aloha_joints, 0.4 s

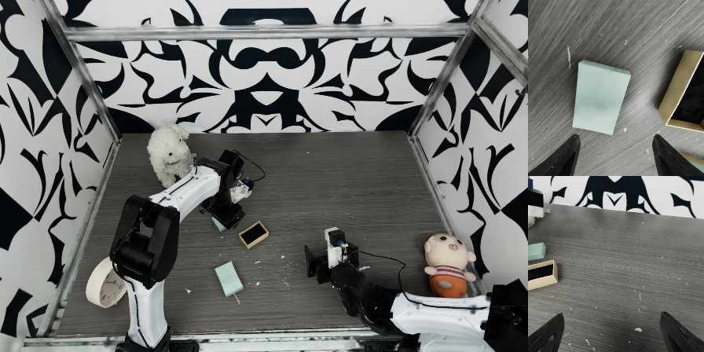R joints 57 70 13 29 40 19, 250 -116 97, 91 23 -35, 25 -97 1, 90. L joints -22 114 87 -58 0 21, 355 158 56, 4 -2 -100, -68 -73 -2, 67. Camera -104 56 876, 60 -1 -80, -1 -100 1
[-0.378, 1.986, 1.511, -1.017, 0.002, 0.359, 0.74, 0.995, 1.220, 0.222, 0.505, 0.691, 0.323, 0.99]

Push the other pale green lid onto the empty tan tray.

[-0.358, 2.038, 1.587, -1.025, 0.000, 0.540, 0.75, 0.995, 1.220, 0.222, 0.505, 0.691, 0.323, 1.00]
